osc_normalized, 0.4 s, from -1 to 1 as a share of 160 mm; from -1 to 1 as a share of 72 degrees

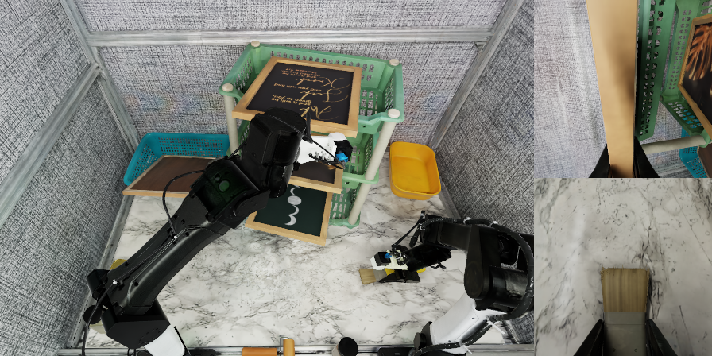R 231 -262 20, -2 61 -80, 99 10 5, 37. L 341 19 506, 95 -27 -17, -16 4 -99, 14. Camera -127 70 893, 64 0 -77, -1 -100 -1

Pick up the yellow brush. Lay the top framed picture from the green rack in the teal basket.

[0.005, -0.003, -0.009, -0.001, 0.001, 0.003, 1.00, -0.003, 0.000, 0.003, 0.000, 0.000, 0.000, 1.00]
